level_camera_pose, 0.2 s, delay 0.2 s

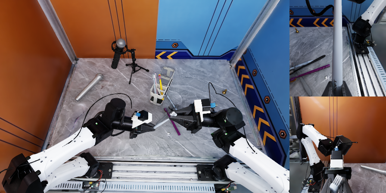R 102 518 244, -99 -16 3, 3 -1 100, 15. L 29 639 245, 94 34 -3, -3 0 -100, 12. Camera 849, 0 85 53, 100 0 0
R525629311401484503503499600015 L507660311594534497497500400012

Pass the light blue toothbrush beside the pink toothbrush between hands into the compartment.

R525629310401484502502498600000 L507660311594534497497499400034
